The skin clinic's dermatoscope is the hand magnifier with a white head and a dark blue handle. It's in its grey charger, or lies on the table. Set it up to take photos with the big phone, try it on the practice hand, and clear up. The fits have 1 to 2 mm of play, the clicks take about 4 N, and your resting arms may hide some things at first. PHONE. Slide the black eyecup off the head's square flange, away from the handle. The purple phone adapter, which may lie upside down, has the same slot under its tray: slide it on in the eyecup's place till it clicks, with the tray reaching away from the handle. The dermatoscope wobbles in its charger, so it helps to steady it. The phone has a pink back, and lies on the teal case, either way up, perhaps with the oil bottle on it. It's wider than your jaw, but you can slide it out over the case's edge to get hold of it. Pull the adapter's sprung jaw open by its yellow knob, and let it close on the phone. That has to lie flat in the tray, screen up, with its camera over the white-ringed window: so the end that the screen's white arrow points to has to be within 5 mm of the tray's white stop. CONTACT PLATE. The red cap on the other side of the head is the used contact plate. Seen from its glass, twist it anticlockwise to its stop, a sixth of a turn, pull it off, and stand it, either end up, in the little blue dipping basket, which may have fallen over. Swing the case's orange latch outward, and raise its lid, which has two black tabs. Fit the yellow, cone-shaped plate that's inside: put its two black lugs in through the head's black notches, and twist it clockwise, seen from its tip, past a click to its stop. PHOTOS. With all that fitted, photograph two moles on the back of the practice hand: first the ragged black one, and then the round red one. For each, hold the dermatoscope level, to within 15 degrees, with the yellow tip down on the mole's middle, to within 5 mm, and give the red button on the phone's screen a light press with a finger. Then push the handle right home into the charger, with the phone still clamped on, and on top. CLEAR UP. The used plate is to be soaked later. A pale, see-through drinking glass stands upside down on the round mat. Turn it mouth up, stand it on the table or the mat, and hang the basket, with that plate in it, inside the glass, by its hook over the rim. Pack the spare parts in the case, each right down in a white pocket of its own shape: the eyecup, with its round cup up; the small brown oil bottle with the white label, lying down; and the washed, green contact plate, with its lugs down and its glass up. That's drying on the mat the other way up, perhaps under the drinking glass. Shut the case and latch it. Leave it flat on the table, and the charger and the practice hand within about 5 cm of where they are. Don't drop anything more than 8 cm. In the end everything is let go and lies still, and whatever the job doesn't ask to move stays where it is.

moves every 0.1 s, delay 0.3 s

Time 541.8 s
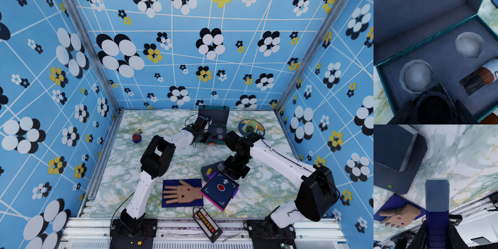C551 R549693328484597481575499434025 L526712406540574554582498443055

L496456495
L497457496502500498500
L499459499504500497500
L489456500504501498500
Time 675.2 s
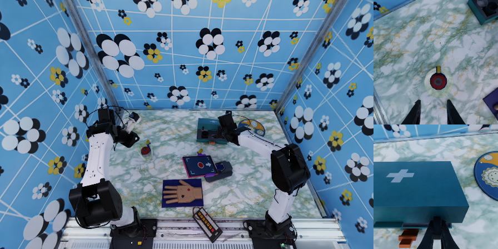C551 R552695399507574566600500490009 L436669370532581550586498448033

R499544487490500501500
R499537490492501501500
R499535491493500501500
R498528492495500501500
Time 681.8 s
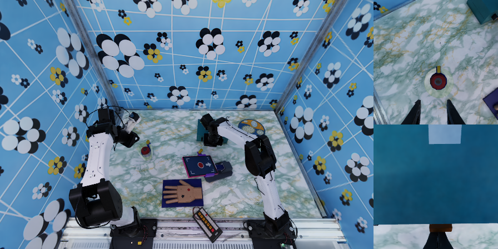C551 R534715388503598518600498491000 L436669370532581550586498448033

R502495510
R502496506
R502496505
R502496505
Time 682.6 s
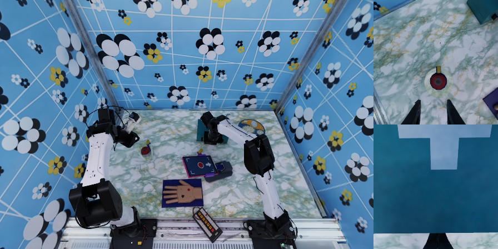C551 R535714390503598518600499491000 L436669370532581550586498448033

R501498504
R501498504
R501498504
R500498503
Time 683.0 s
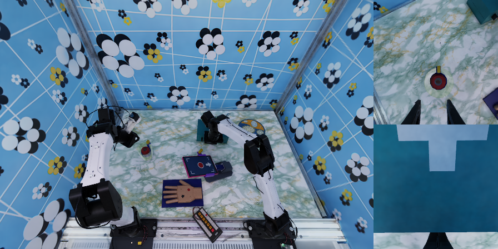C551 R535714390503599517600499491000 L436669370532581550586498448033

R500498503
R500499503
R500499503
R500499503
R500499503
R500499503
R500499503
R500491495
R500483487
R506465485502499500506
R511447483502499500506
R522444482503497500526
R533451481503495500525
R538464480502493499514
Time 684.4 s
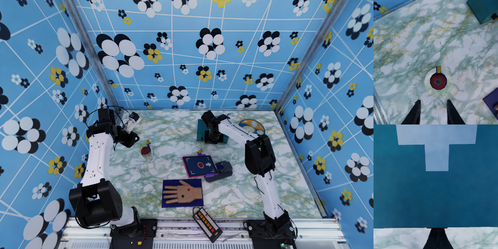C551 R536711391503598520600499490001 L436669370532581550586498448033

R529480480500493498500
R520487483500492498500
R514489483500492499500
R512488483500492500500
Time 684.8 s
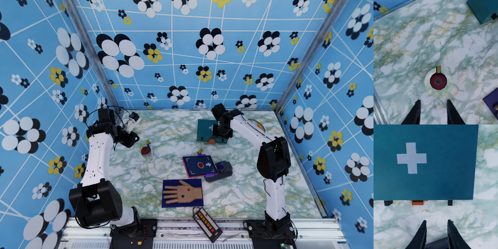C551 R545697391502596527600501490026 L436669370532581550586498448033

R510485484500493501500
R509486486500494501500
R505489484499494501500
R502492482498494501500
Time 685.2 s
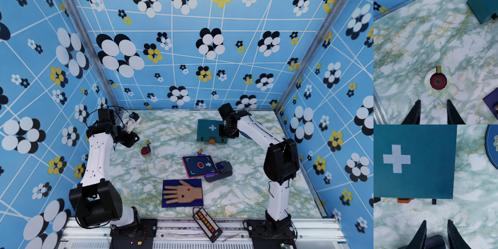C551 R552695390503595530600498494027 L436669370532581550586498448033

R502493482498495501500
R502492483498495501500
R502492483498495502500
R500493484498496502500
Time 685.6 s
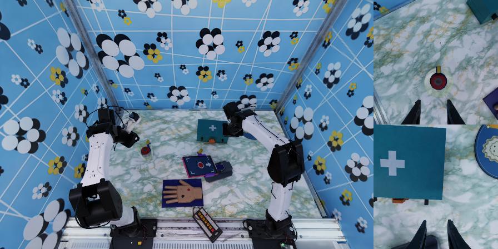C551 R557692391503594533600498496027 L436669370532581550586498448033

R497495483497496502500
R494496483497496502500
R493497483497496502500
R493497483497496502500
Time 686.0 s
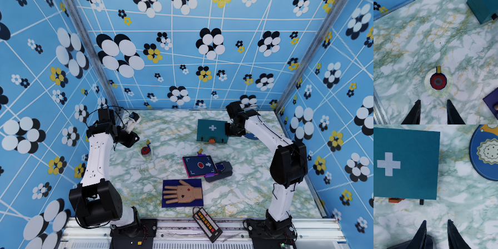C551 R560690391503594534600498497027 L436669370532581550586498448033

R493496482497496502500
R493496485497497502500
R495498489497498502500
R495502491496498501500
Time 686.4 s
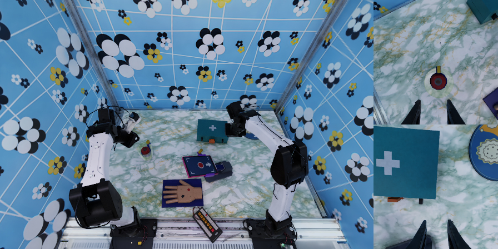C551 R560690390503594534600497498027 L436669370532581550586498448033

R496505493497499500500
R497504495
R498503498
hold
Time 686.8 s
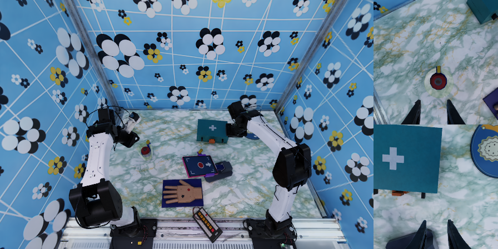C551 R559688388500594533600500499027 L436669370532581550586498448033

hold
hold
hold
hold
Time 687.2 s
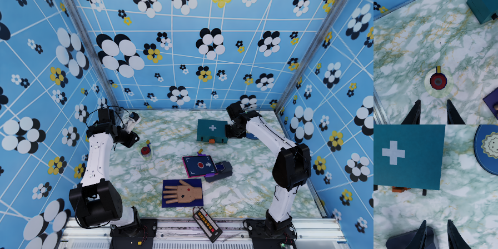C551 R558689386500595532600499500027 L436669370532581550586498448033

hold
hold
hold
hold
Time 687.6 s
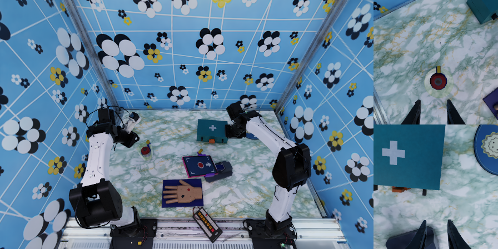C551 R558689386500595532600499500027 L436669370532581550586498448033

hold
hold
hold
hold
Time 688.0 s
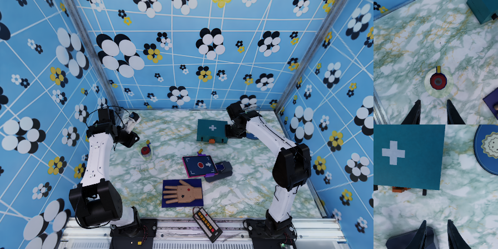C551 R558689386500595532600499500027 L436669370532581550586498448033

hold
hold
hold
hold
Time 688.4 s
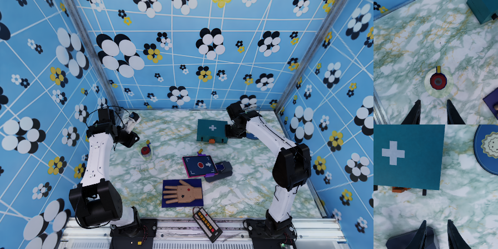C551 R558689386501595532600499500027 L436669370532581550586498448033

done
